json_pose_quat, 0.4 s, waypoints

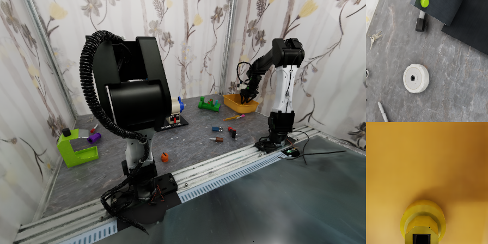R 370 -472 59, 26 -1 -97, -7 -100 -1, 38. L 314 279 197, 70 -17 -69, -68 -43 -59, 23. Camera -328 326 430, 80 -37 -48, -42 -91 0
{"right": {"position": [0.370, -0.472, 0.059], "rotation": [0.000, 0.991, -0.034, 0.130], "gripper": 0.038}, "left": {"position": [0.314, 0.279, 0.197], "rotation": [0.135, -0.763, 0.514, -0.369], "gripper": 0.023}}

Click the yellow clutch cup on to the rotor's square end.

{"right": {"position": [0.382, -0.471, 0.045], "rotation": [0.003, 0.990, -0.026, 0.139]}, "left": {"position": [0.313, 0.280, 0.197], "rotation": [0.137, -0.765, 0.510, -0.369], "gripper": 0.022}}
